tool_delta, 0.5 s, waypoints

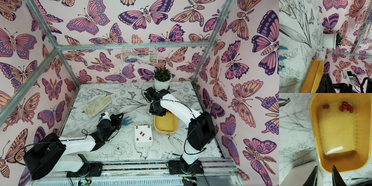R 113 724 432, 11 97 19, 97 -6 -25, 25. L -131 722 428, 44 22 87, 10 -97 20, 0. Camera 874, -1 76 65, 100 2 0

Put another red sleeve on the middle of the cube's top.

R568522560481514577499 L500500500500500500500
